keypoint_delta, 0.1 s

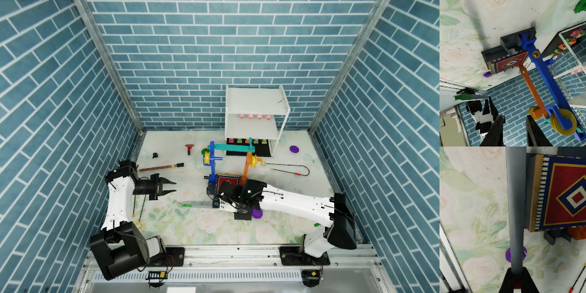R 88 759 279, -2 98 22, 5 -22 97, 10. L -194 701 349, 76 58 29, -4 -40 92, 26. Camera 892, 0 78 63, 100 0 0

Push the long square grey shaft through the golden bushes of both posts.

R487496503512494525511496505 L499509484499513483496504489
